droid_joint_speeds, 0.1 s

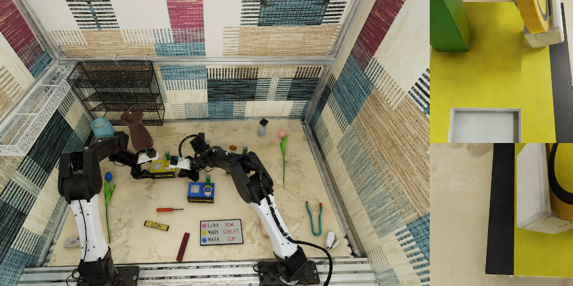R joints 35 139 102 -23 -40 -49, 398 92 13, -5 74 -67, 100 5 -2, 0. L joints 4 129 92 -52 43 91, 428 217 31, 4 -67 -74, -100 -5 -1, 77. Camera -116 -60 887, 62 -1 -78, -3 -100 -1

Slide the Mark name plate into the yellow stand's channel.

[0.00, 0.01, 0.01, 0.00, 0.00, 0.00, 1.00, 0.01, 0.00, 0.01, -0.01, 0.00, 0.01, 0.28]
